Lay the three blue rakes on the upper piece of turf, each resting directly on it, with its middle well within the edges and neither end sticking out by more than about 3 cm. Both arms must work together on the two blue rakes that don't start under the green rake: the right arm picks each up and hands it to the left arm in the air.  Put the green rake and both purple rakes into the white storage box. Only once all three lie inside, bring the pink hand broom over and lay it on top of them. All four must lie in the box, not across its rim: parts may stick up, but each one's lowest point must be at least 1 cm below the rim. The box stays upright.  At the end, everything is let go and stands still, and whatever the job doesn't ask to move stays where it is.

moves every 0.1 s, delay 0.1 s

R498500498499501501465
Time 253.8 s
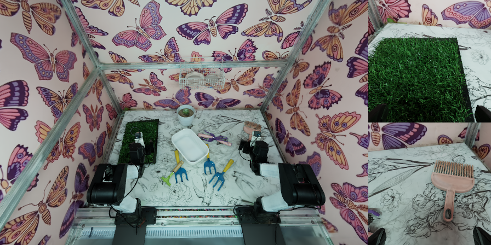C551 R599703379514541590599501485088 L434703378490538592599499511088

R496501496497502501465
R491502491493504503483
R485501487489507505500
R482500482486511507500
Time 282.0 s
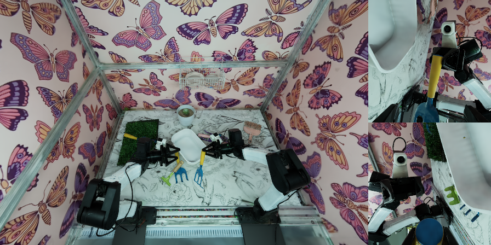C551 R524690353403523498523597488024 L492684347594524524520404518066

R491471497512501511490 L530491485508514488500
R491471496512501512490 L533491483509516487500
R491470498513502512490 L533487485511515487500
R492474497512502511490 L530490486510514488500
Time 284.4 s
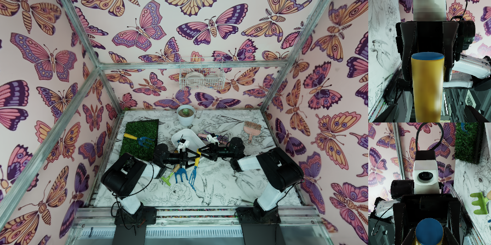C551 R517681348400501503501600498024 L518680337600500498500400500066

hold
R500503500
R500503500
R500503500
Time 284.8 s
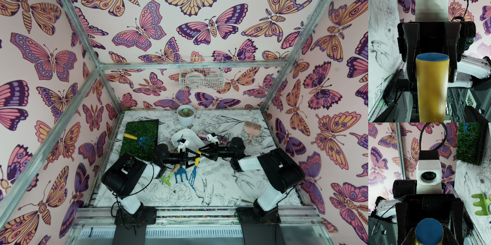C551 R517680348400500503500600500024 L518680337600500498500400500066

R500503500
R500502500
hold
hold
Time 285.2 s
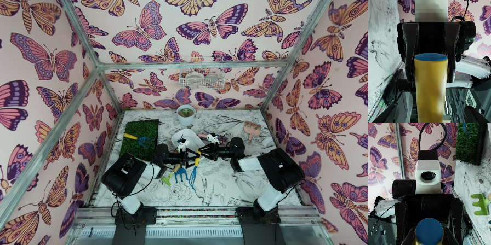C551 R517680348400501503501600500024 L518680337600500498500400500066

hold
hold
hold
L500501500499500501460
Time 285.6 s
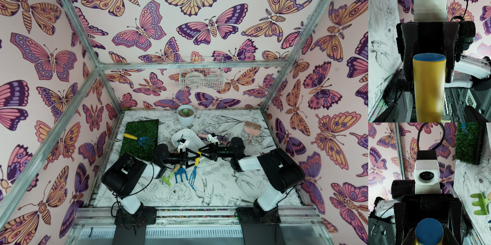C551 R517681348400501503501600499024 L518680337600500498500400500066

L500501500499500501460
L500501500499500501460
L500499500500500500474
L500499500501500500479
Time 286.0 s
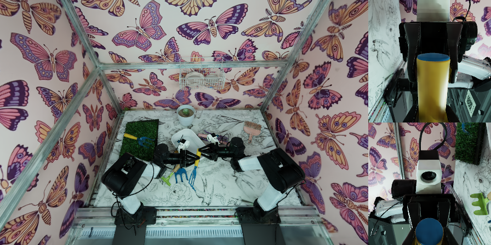C551 R517681348400501503501600499024 L518680337600500498501400501022

L500499500501500500479
L500499500501500500479
R500500500500499501530
R500500500500499501530
R500500500500500501525
L500496500
